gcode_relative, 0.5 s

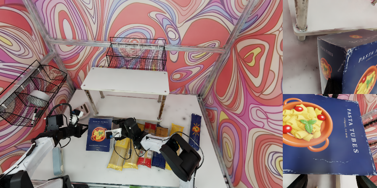R 324 112 125, 42 82 -38, 68 -1 74, 71. L 310 268 136, 61 -50 -62, -34 -87 36, 0. Camera -61 -64 861, 68 2 -74, 5 -100 2

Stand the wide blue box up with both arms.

T1 G91 G1 X-55.6 Y-1.8 Z-11.9 A-2.5 B-19.6 C-1.4 S69.8
T2 G91 G1 X-56.5 Y4.2 Z-1.0 A-1.2 B-6.4 C1.0 S0.0
